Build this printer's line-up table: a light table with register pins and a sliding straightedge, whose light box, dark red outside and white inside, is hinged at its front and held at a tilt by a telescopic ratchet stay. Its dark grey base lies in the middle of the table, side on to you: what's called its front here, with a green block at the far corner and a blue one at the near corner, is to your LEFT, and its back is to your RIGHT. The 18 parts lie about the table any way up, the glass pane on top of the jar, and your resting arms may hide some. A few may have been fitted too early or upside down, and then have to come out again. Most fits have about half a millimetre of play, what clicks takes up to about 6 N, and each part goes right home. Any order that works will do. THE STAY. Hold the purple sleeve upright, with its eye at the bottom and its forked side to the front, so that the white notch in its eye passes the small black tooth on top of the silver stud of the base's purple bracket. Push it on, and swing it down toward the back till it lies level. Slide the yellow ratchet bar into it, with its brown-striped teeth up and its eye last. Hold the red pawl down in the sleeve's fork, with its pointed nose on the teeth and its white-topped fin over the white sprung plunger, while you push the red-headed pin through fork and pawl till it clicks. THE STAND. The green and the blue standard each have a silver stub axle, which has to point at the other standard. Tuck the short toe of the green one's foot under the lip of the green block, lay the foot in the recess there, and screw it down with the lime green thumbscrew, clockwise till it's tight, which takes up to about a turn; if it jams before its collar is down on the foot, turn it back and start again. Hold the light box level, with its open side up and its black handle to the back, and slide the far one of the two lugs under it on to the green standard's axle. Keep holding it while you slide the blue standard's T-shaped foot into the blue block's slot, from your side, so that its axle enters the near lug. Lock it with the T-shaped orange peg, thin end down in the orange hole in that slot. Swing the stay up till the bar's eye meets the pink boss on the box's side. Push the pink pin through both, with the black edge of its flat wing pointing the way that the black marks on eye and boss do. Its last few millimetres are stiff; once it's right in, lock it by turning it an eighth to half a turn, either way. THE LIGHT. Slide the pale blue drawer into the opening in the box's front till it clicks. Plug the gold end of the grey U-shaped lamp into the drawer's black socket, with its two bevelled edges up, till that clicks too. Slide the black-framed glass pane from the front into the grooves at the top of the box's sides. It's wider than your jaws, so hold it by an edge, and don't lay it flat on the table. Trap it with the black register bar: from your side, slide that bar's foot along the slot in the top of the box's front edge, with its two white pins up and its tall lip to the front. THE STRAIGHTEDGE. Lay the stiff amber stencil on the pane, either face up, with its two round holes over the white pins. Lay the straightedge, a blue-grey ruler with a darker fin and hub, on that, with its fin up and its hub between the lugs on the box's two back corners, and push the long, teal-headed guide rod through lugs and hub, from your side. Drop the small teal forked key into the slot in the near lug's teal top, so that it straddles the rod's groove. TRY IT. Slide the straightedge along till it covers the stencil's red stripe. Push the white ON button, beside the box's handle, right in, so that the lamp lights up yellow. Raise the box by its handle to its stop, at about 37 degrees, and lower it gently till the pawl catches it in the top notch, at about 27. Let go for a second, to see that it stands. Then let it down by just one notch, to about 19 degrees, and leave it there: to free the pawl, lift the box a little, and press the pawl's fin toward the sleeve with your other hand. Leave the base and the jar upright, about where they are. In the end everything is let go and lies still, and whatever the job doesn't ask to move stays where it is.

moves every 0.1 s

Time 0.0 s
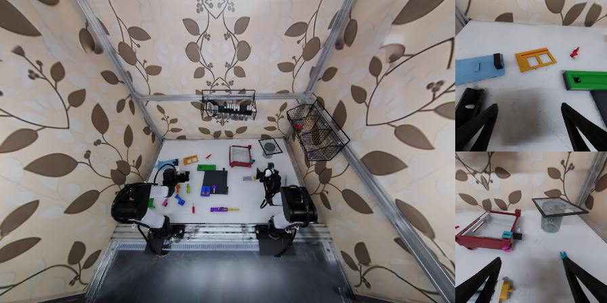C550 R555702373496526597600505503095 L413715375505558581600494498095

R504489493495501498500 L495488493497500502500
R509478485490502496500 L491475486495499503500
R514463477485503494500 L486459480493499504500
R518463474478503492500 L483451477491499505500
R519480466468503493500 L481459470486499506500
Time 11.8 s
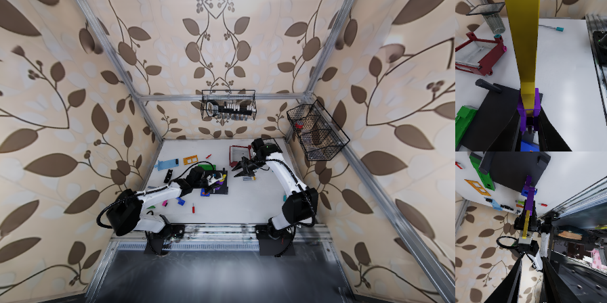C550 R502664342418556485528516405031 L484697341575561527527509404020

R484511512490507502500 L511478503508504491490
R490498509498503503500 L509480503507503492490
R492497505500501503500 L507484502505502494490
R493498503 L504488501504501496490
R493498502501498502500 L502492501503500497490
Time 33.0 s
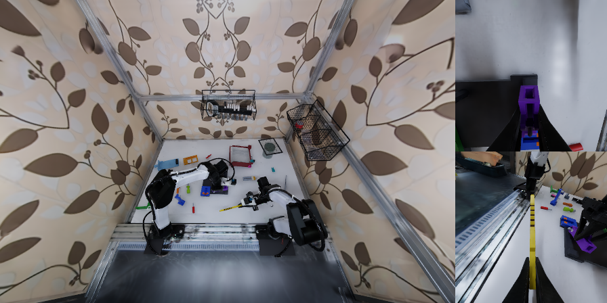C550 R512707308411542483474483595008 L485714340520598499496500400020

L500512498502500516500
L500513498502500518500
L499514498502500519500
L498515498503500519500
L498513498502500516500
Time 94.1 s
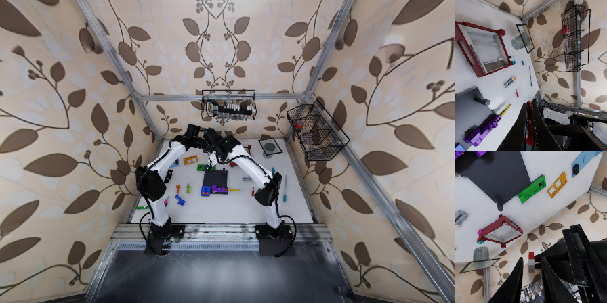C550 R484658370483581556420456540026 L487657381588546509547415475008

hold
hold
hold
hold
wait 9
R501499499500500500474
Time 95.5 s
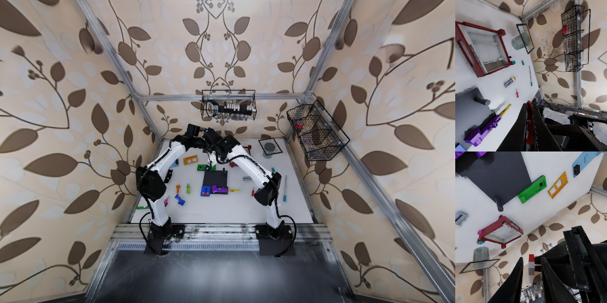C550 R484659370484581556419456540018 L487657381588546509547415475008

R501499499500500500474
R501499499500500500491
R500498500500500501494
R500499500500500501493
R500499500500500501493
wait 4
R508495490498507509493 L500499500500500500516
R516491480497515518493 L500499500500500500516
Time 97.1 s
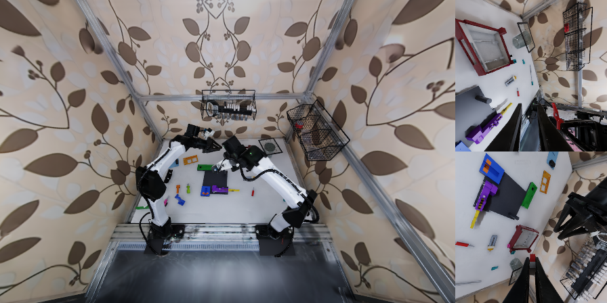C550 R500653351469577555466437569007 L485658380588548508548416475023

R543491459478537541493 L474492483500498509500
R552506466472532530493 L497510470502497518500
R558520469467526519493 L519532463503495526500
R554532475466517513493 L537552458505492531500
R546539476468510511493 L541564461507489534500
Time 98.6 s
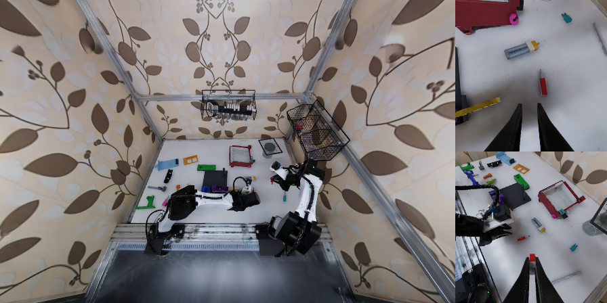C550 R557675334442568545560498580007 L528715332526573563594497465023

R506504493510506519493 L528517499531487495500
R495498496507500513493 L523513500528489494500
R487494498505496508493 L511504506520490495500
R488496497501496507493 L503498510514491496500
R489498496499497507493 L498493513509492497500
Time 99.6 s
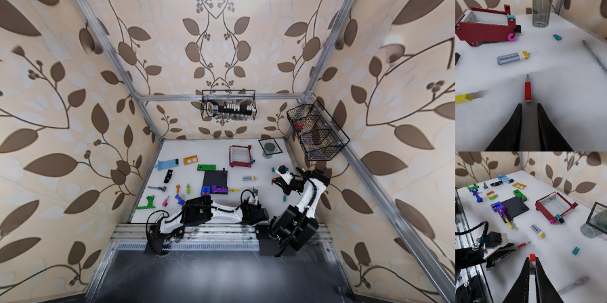C550 R557675333435556552562500578007 L536719329523552582596500473023

L497504504
L498502503
L499500502
hold
hold
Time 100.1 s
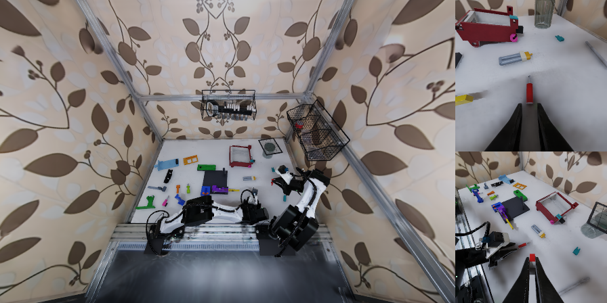C550 R557675333435556551562501578007 L535719330522551583597500475023

L499501499
L499502499
L499502499
hold
hold
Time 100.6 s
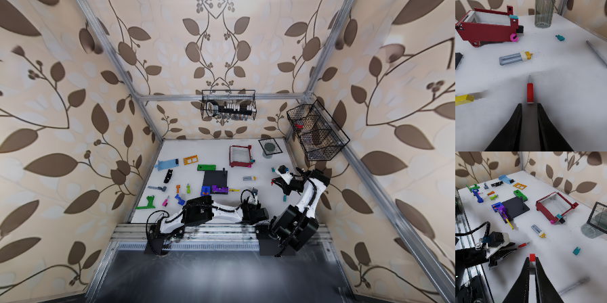C550 R557675333435556551562501578007 L535719330521551583597501475023

hold
hold
L502506507500500500517
L503510513500500501517
L503510513500500501509
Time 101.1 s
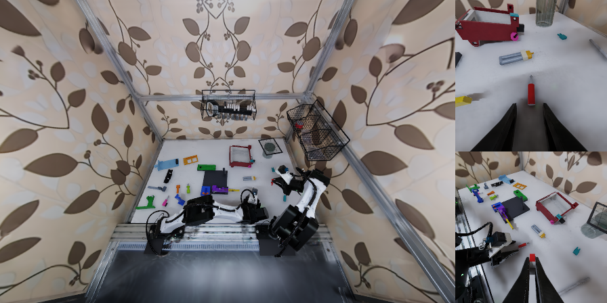C550 R557675333435556551562501578007 L535721332520552583597502476039

L504508514
L507505511
L510503509500502498500
L509502506499503498500
L508503505499503498500
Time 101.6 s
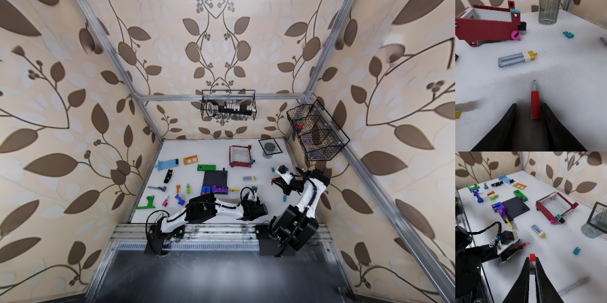C550 R557675333435556551562501578007 L535724337518551584597503477039

L508503505499503498500
L508504506
L507506507
L508504507
L507503504
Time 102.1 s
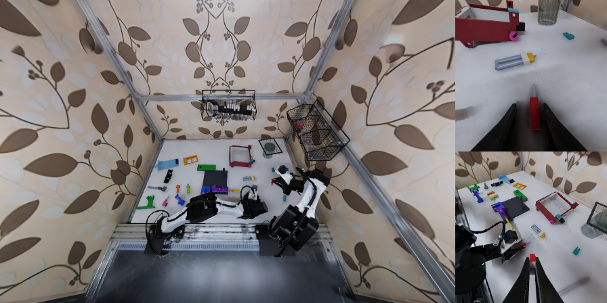C550 R557675333435556551562500578007 L536725340519551584597503476039

L505503502
L504503500
L504503499
L504503499
L504503499
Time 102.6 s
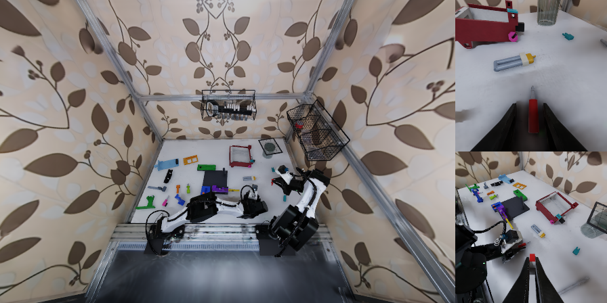C550 R557675333435556551562500578007 L537725340520551584597502476039

L503503499
L502503499
L501503499
L500503500
L499503500
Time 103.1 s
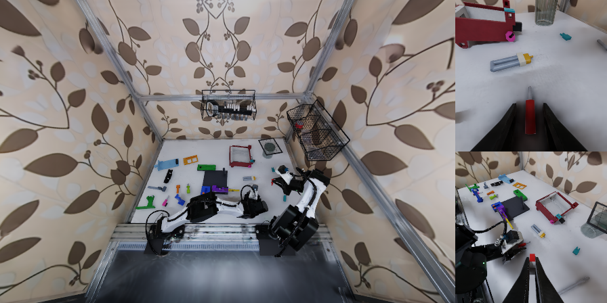C550 R557675333435556551562500578007 L538725340522551583597501474039

L499503500
L498503500
L498503500
L498503500
L498503500
L498503500
L498503500
L499502499
L499502500
L498503500
L498503500
L499502500
L499502500
L499502500
L499502500500500501461
L499502499500500501461
L499502499500500500484
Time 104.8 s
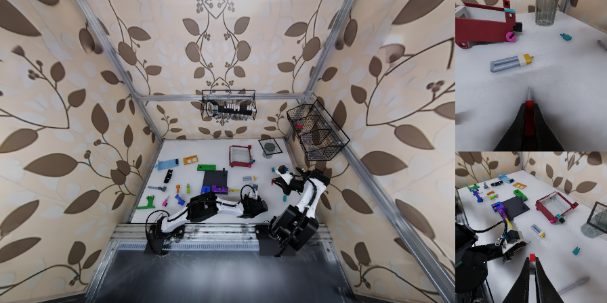C550 R557675333435556551562500578007 L538725340521551583597501475012

L499502498500500501489
L499502498500500501489
L499502498500500501489
L499502498
L499502498
L499502499
L499502499
L499502500
L499502500
L499502500
hold
L500489500
L499477500
L491460498499498503490
L484444495498497506490
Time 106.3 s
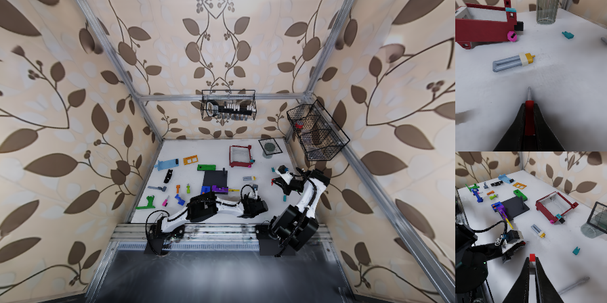C550 R557675333435556551562500578007 L535725340518553583597506475012

R488499497494493496493 L470432491498495511490
R475499494489487492493 L464422489499493512490
R467497492486483487493 L457418486501491513490
R467497490484485484493 L451421483504490516490
R469498489486489482493 L436440481508490522490
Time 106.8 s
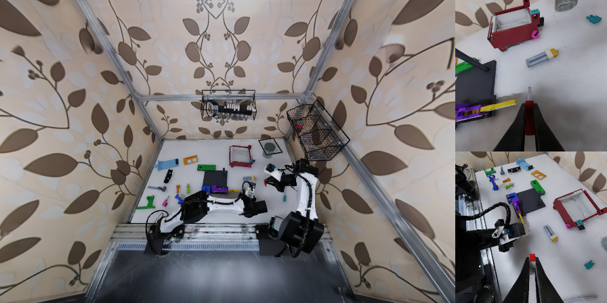C550 R545675331433569528541503591007 L520712334495560580593531482012

R471499490488492480493 L424456480511490528490
R474499492492495480493 L421478482513492529490
R476497496497497480493 L424492484515494527490
R476497499501499481493 L439500488516497521490
R474495501505501483493 L456503492516500515490
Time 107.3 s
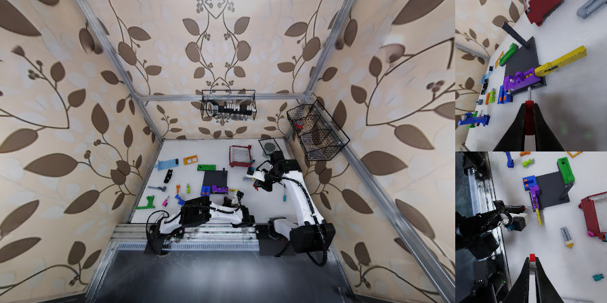C550 R530675325448585508524505597007 L490716326465544583572569494012

R471496504509502485493 L480496497513502506490
R469496508512503487493 L495488501509502500490
R462501513512503487493 L507479503507503495490
R456505519511503486493 L509478503506503494490
R449517529506503484493 L509479503506503494490
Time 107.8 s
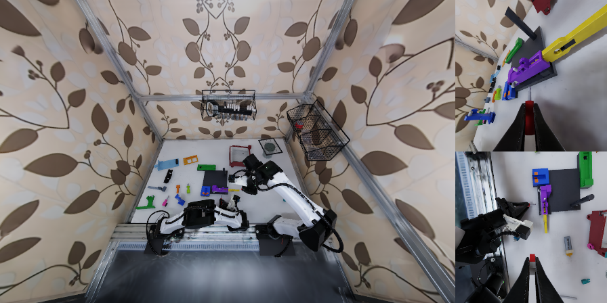C550 R514679321466594507512496599007 L484719325462537585567574498012

R445526537502503482493 L510479503505503495490
R445532540500503482493 L509481502504503495490
R446532538500501482493 L508483501503502495490
R450531533501499483493 L506487500501502496490
R454529530500497482493 L504491500501501497490
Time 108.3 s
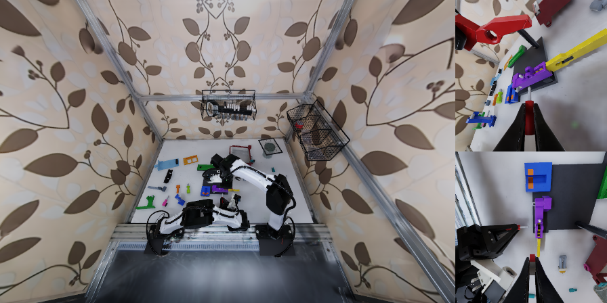C550 R490694334492600501506500600007 L486715326465534587570572499012

R467529522500498485493 L502497500
R479530515500499487493
R496525507501500491493 L499502499
R500520505502501495493 L499502499
R501511505502501498493 L499502500
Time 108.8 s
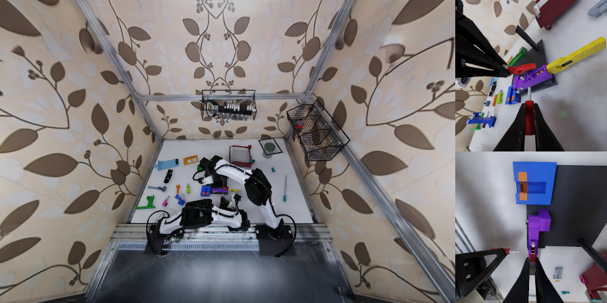C550 R482705338504600499503501600007 L487714326466534588570571499012

R501508504 L499502500
R500505504 L499502500
R501505504 L499502500
R501505504 L499502500
R501505504 L499502500
R501505503 L499502500
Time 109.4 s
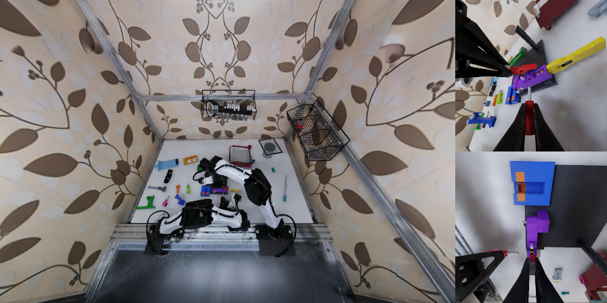C550 R482706338505600500503500600007 L487714326466534588570571499012

R501504502 L499502500
R501502501 L499502500
L499502500
L499502500
L499502500
L499502500
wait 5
R500502499
R499505498500500498493
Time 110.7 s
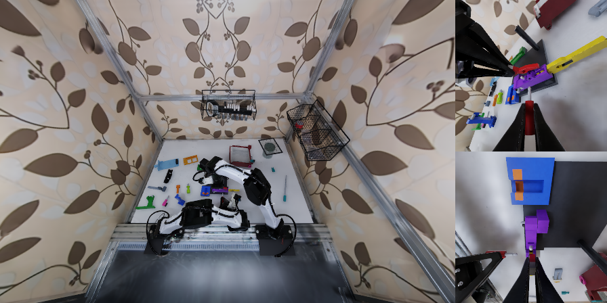C550 R482707339506600500504500600007 L487714326466534588570571499012

R499504498
R498503499
R498500499
R498499499
R498499498
R497499498
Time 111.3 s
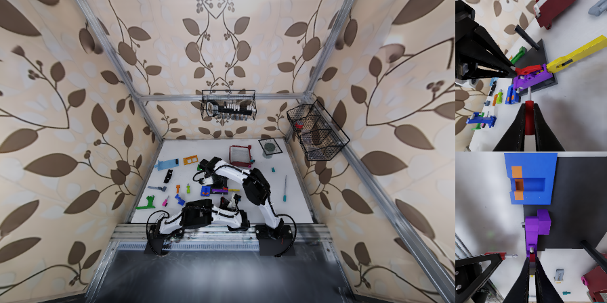C550 R482709338507600500505500600007 L487714326466535587570571499012

R498499499
R498499499
hold
hold
hold
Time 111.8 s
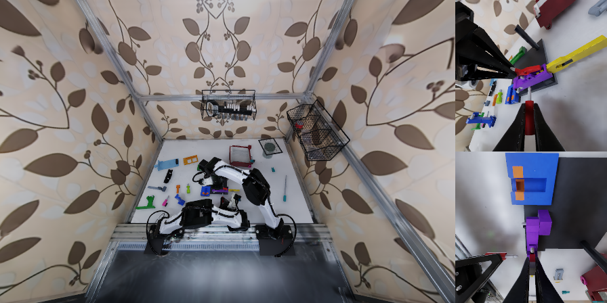C550 R482709338507600500504499600007 L487714326466535587570571499012

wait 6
R501501500
R501502500
R501503500
R501505500
R501506500
R501508500
R501508500
R501507500
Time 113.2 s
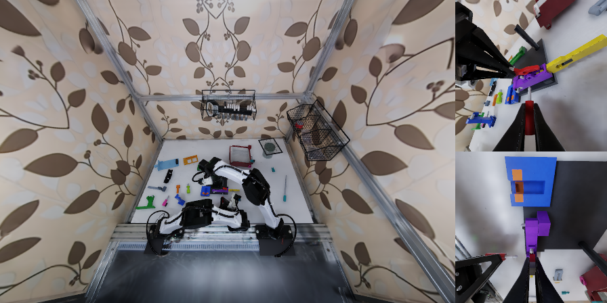C550 R482709338507600501504499600007 L487714326466535587570571499012

R501507499
R502507499
R501506500
R500504500
hold
hold
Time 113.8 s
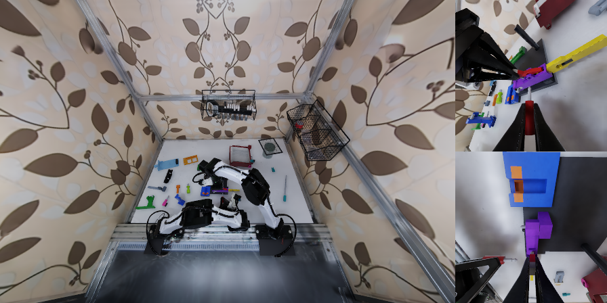C550 R482711338507600500504499600007 L487714326466535587570571499012

hold
R501502500499500499493
R501504500499500497493
R500506500499500496493
R500507500499500495493
R499503500500500496493
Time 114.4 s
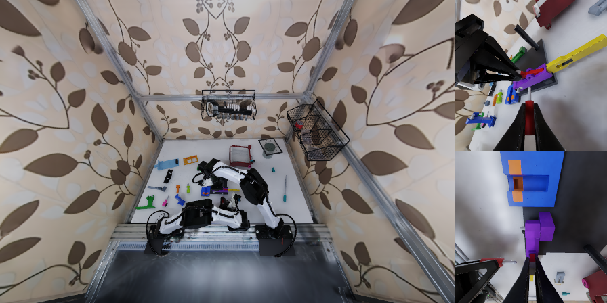C550 R482712338510599500504500600007 L487714326466535587570571499012

R499502500
R499502500
hold
hold
hold
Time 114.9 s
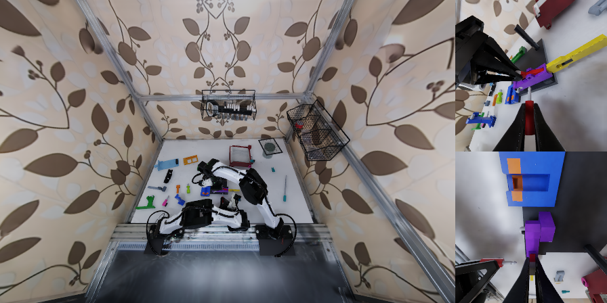C550 R482712338512599500504500600007 L487714326466535587570571499012

hold
hold
hold
L500500503
L500500506
L501500508
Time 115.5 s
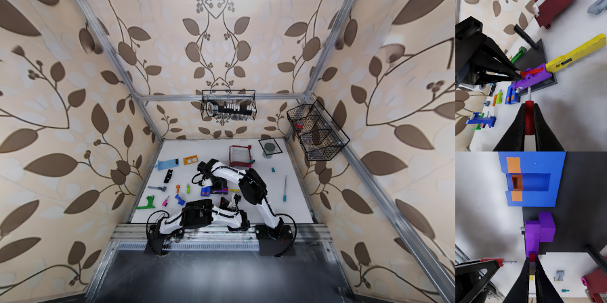C550 R482712338513599500504500600007 L487715326466535587570572499012

L501499508
L501498507
L501497505
L502496503
L502496503
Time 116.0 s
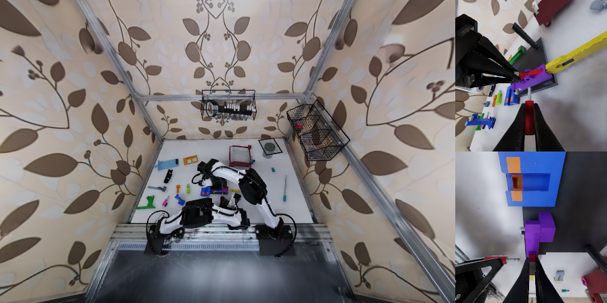C550 R482712338513599500504500600007 L486715327465535587569572498012

L502495503
L502495503
L502495503
L502496502
L502496501
L502496501
L501497500
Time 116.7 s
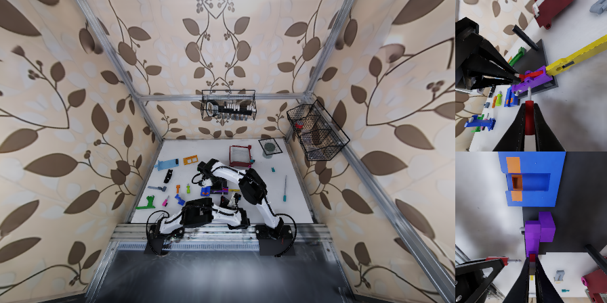C550 R482712338513599500504500600007 L487715328466534587569572499012

L501497500
L501498500
L501498500
R498500500 L501498500
R498500500 L501498500
R498500500 L501498500
R498500500 L501498500
R498500500 L501498500
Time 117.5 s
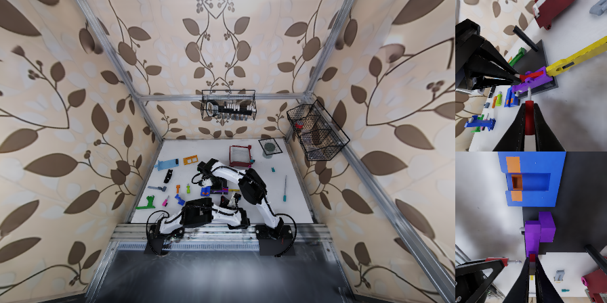C550 R482713338513599500504500600007 L487715328466534588570572499012

R498500500
R498500500
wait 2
L500500501
L500500503
L500499504
L500499505
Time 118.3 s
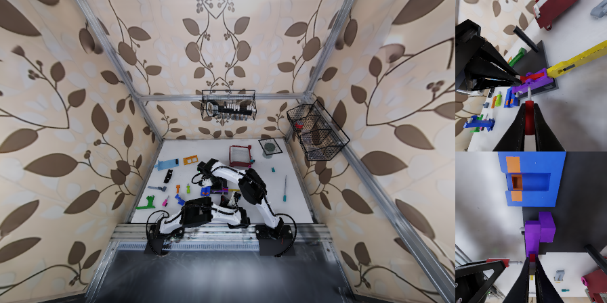C550 R482713338513599500504500600007 L487714329466535587570571499012

L500499504
L500500502
hold
hold
hold
L499500501
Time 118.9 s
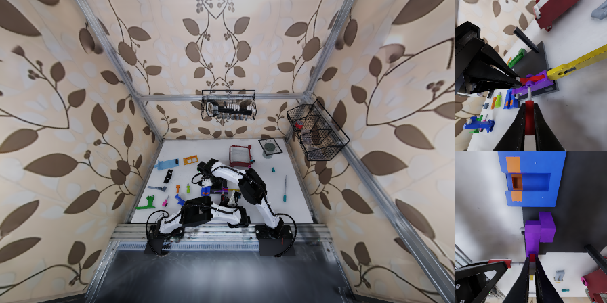C550 R482713338513599500504500600007 L487714329466535587571571499012

L499500503
L499500504
L498501504
L498501504
L499501504
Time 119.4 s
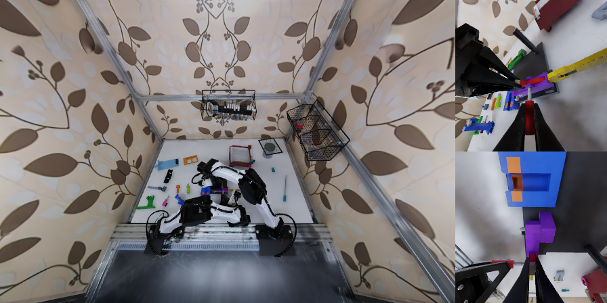C550 R482713338513599500504500600007 L487714331466535587570571499012

L499501503
L499500502
hold
hold
hold
hold
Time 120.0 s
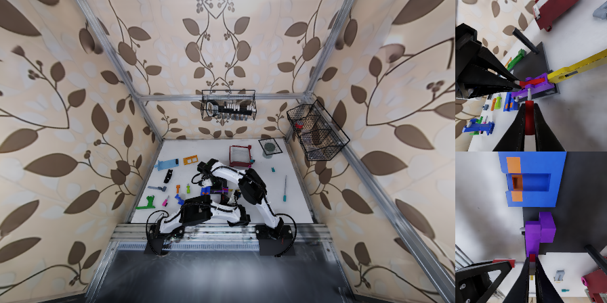C550 R482713338513599500504500600007 L487714331466535587570571499012

hold
L498501502500500501490
L496502503499499502490
L496502503500499507490
L497501502501500513490
